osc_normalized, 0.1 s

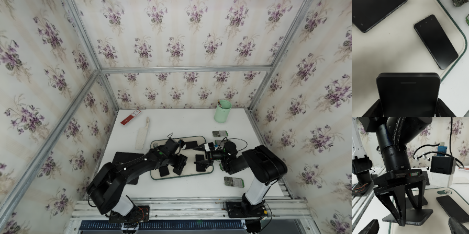R 246 -55 154, 2 100 -1, 100 -2 0, 78. L 242 28 90, 22 -50 -84, -60 -75 29, 57. Camera -123 60 899, 67 -2 -75, -4 -100 -1

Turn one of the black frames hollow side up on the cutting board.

[-0.001, -0.001, -0.003, 0.000, 0.000, 0.000, -0.73, -0.010, 0.006, 0.003, -0.058, -0.039, -0.051, -0.15]
